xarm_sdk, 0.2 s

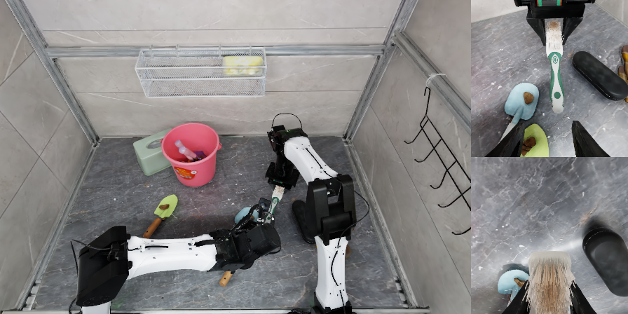R 401 -218 99, -2 0 -100, -40 -92 1, 32. L 244 -137 136, 74 -31 -60, -41 -91 -2, 48. Camera -129 -64 888, 65 0 -76, -1 -100 -1
right.set_servo_cartesian([401.3, -217.5, 99.2, 179.6, 0.8, -23.6])
right.set_gripper_position(305)
left.set_servo_cartesian([243.8, -136.9, 136.1, -177.8, -53.2, -25.8])
left.set_gripper_position(453)

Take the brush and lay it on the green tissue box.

right.set_servo_cartesian([401.9, -219.7, 101.4, 179.3, 0.2, -23.9])
right.set_gripper_position(0)
left.set_servo_cartesian([243.8, -136.9, 136.1, -177.8, -53.2, -25.7])
left.set_gripper_position(454)
